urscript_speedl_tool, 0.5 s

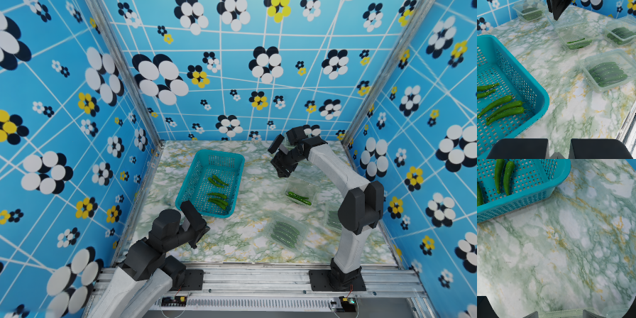R 197 722 525, -42 86 29, 52 -4 85, 51. L -119 701 255, 66 52 54, 63 1 -77, 0. Camera 875, -1 77 64, 100 1 0

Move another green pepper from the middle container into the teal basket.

speedl(in_tool([-0.132, 0.019, -0.020, 0.02, -0.15, -0.03]), a=5) # right
rq_move(77) # right
speedl(in_tool([0.000, 0.000, 0.000, 0.00, 0.00, 0.00]), a=5) # left
rq_move(255) # left
